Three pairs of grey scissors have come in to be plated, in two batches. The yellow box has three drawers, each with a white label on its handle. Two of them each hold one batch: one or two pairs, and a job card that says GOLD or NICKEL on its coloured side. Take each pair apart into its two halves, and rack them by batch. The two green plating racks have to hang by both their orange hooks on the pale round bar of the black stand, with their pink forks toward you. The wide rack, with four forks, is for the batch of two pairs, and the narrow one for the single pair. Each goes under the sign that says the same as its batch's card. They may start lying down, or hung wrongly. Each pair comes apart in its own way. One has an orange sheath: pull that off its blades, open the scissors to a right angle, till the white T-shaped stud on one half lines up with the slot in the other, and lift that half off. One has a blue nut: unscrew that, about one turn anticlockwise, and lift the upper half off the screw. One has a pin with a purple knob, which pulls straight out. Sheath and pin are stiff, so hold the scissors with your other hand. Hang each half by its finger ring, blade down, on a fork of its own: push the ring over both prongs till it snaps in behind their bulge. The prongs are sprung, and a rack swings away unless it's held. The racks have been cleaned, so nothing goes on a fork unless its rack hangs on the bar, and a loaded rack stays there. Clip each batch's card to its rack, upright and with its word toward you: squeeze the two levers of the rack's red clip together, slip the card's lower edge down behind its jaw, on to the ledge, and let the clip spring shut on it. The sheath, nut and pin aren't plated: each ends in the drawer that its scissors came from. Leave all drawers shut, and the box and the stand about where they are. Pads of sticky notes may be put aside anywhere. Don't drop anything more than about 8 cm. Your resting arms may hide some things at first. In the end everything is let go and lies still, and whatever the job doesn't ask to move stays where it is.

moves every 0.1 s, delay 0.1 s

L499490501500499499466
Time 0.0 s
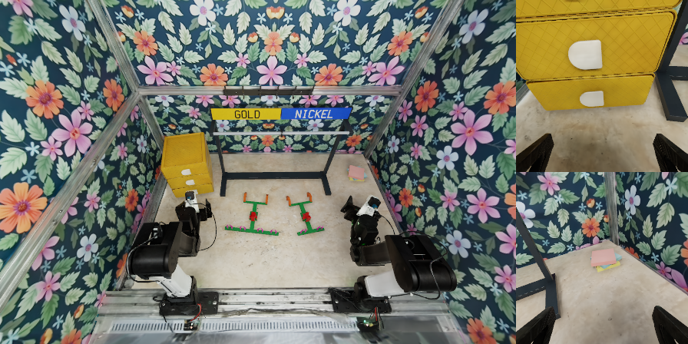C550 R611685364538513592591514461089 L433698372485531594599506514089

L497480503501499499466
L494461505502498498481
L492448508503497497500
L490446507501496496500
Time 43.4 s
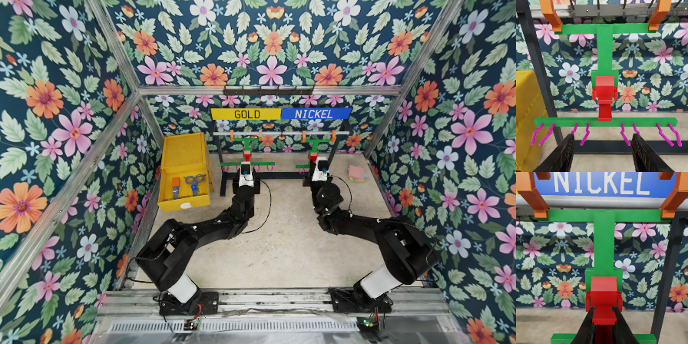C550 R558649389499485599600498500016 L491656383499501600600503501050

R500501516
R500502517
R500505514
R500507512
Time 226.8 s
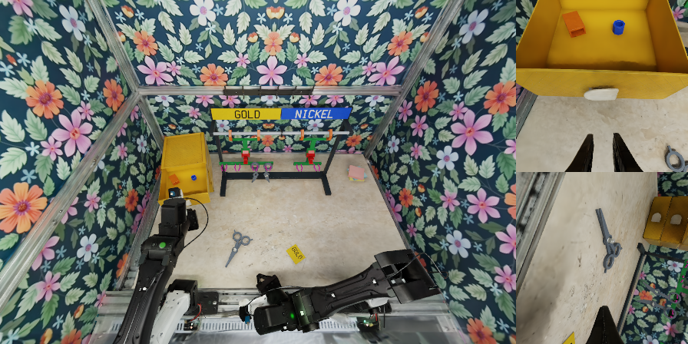C550 R502693295454556569467417545000 L437667342484564575598500521016

hold
L497504509
L495508519
L493508532
L492506541
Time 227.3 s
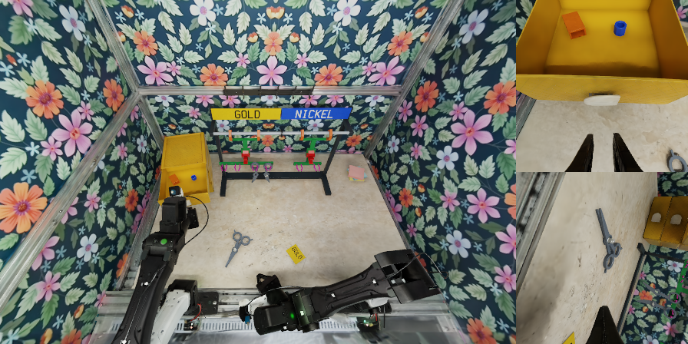C550 R502693295454556569467417545000 L436669345483565574598501522016

L494499535
L494489538505502499500
L494481542507502499500
L493477546508501499500
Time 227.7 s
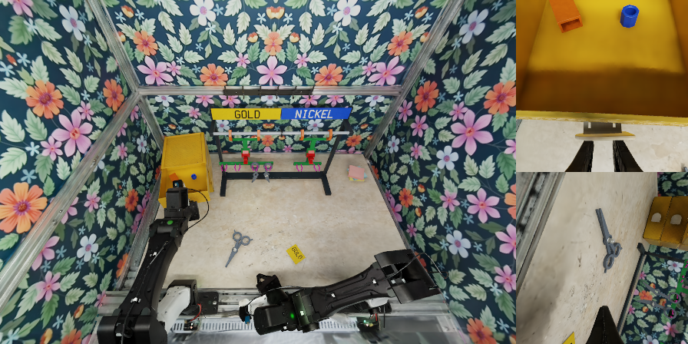C550 R502693295454556569467417545000 L433676354483571568598502522016

L492478550508501500500
L492478551508501500500
L492478548508501500500
L492478547509501500500
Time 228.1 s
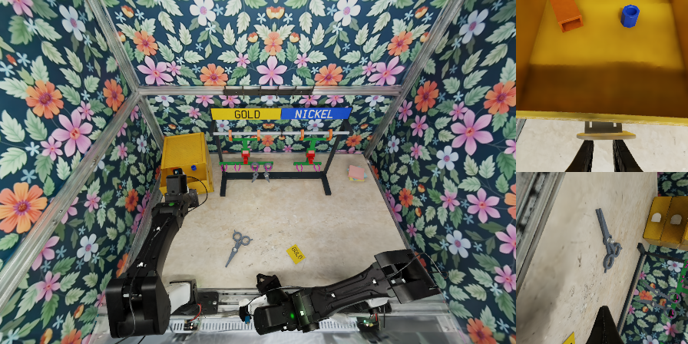C550 R502693295454556569467417545000 L431676367483571568597502522016

L492478542509501500500
L493479539508501500500
L494481530507501500500
L495484525506501500500
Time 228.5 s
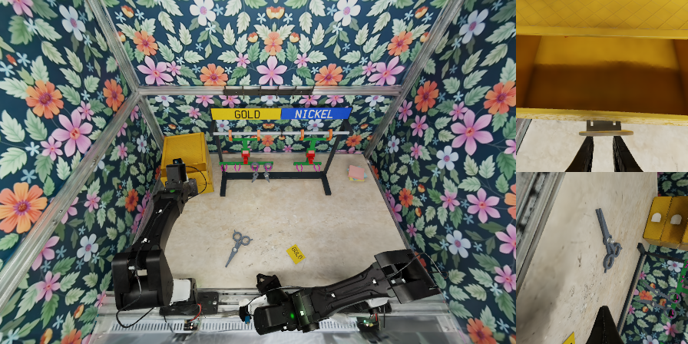C550 R502693295454556569467417545000 L428674378483569570598501522016

L495486522505501500500
L496487521504501500500
L497488517504501500500
L497488515504500500500
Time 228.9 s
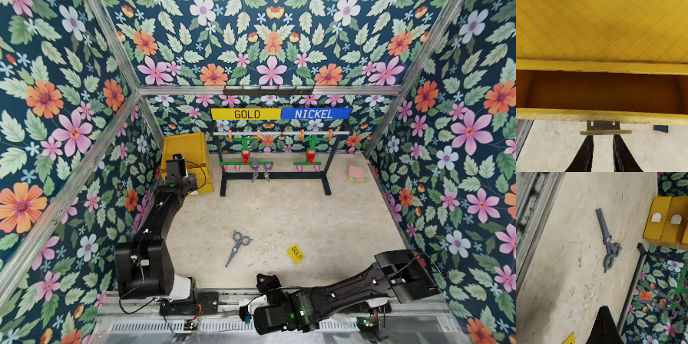C550 R502693295454556569467417545000 L427673383484569571598501522016

L497488514504500500500
L496488516504500500500
L496489516504500500500
L496489515504500500500
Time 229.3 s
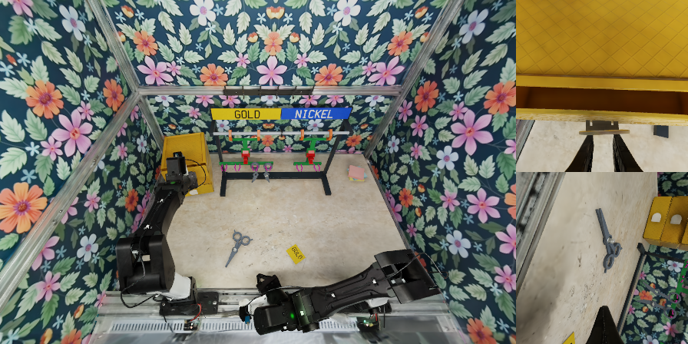C550 R502693295454556569467417545000 L427673385484568571598501522016

L496489512504500500500
L497489510504500500500
L497489508503500500500
L497489508503500500500
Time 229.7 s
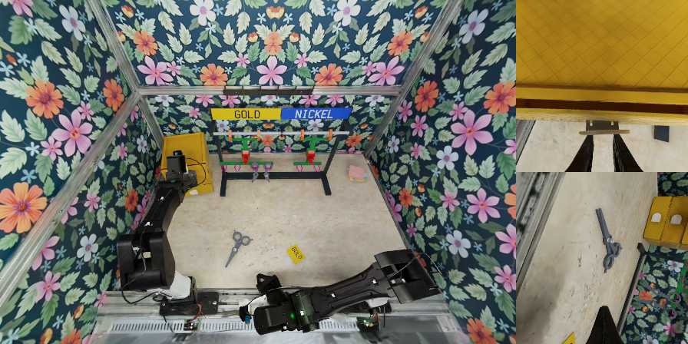C550 R502693295454556569467417545000 L427673387483568571598501522016

L497490508503500500500
L497491507
L498493505
L499495503
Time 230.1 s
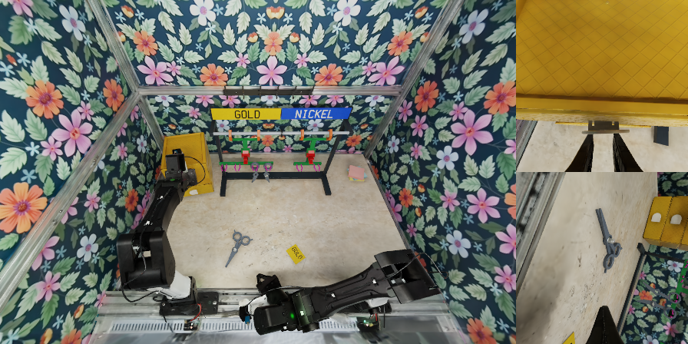C550 R502693295454556569467417545000 L426671388483567572598501522016

L500498502
hold
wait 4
R504496506499503504540 L503500486
R508493514498507508540 L507500473
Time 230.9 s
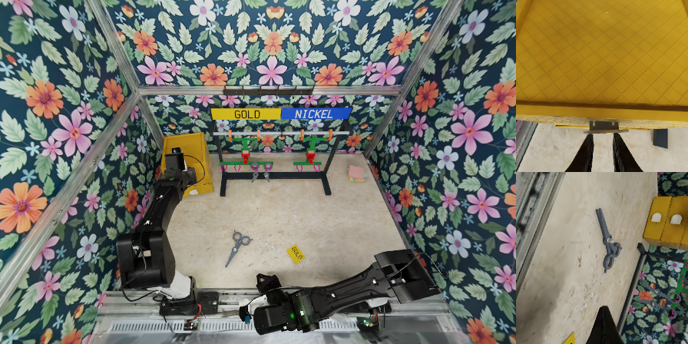C550 R502693295454556569467417545007 L426670389483566573598500522016

R512488523497511513525 L514504460499506501500
R513480529496514519500 L520507453498512502500
R508479523497512518500 L518508464498512502500
R507478524497513520500 L521514470496517502536
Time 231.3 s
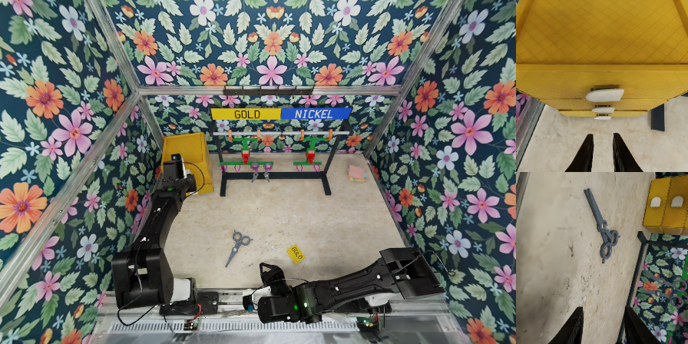C550 R507692302456554572477416550039 L428670379486565575599501517016

R508478527497514522500 L523520472494521503536
R510477533496517524500 L527524470493526503521
R510473538496518526500 L528522469494527504500
R507472538496518527500 L528522469494528504500
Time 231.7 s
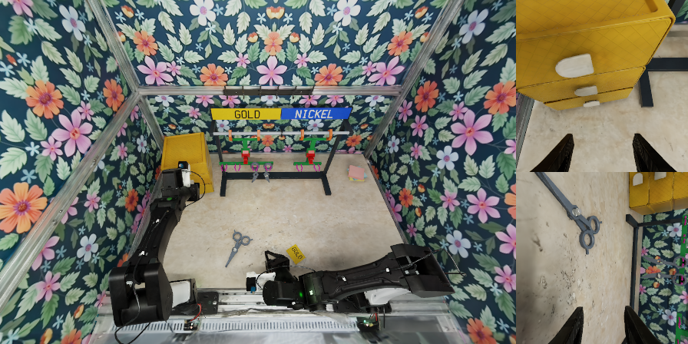C550 R510687311459549577499416554039 L434673373499566575600504498052

R506473537496518527500 L529523469494529504500
R504473537496517527500 L528524469493529504500
R502473537496517528500 L528524470493529503500
R498471538496516529500 L529524470493529503500
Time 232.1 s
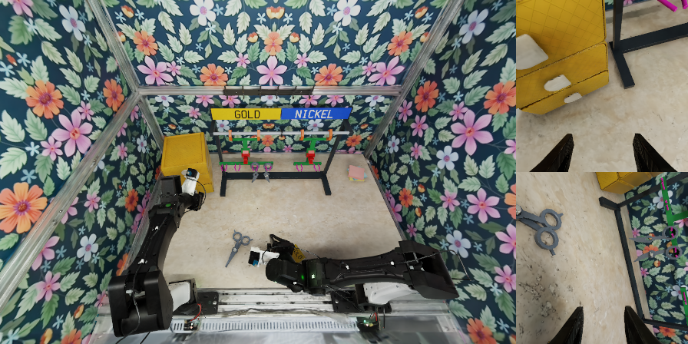C550 R513682323465545582523419554039 L440676368513568572596509475052

R494468538496516530500 L529524470493529503500
R489465538497515530500 L529525470493529503500
R485466539497515530500 L528525470492529503500
R486476526497509523500 L522523474492522501500
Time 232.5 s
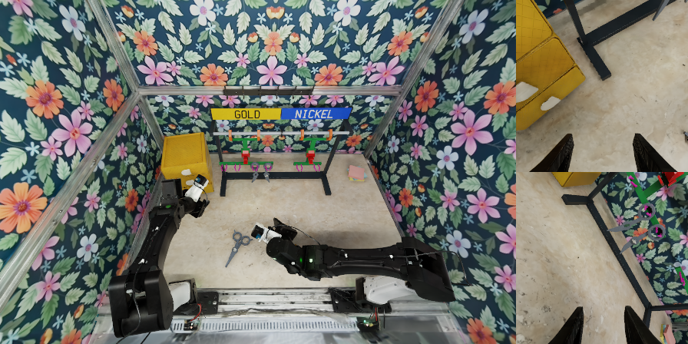C550 R516675338474539588553430547039 L447680363529571564584513448052

R486477526497509522500 L523524474491522501500
R485476529497510523500 L524523474492523501500
R485478524497508520500 L521520477492519501500
R485478528497510520500 L522519477492520501500
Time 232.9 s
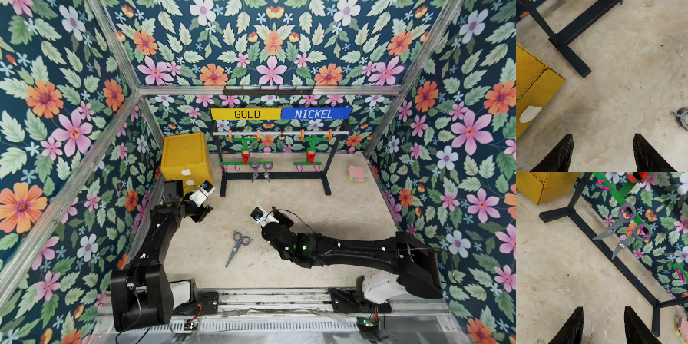C550 R513670347479537591570441540039 L451684359538574555572514432052

R485479529497510520500 L524518477492522501500
R484482526497509518500 L522514479493520500500
R484481528497509518500 L522513479494520500500
R483480530496510519500 L522513478494521500500
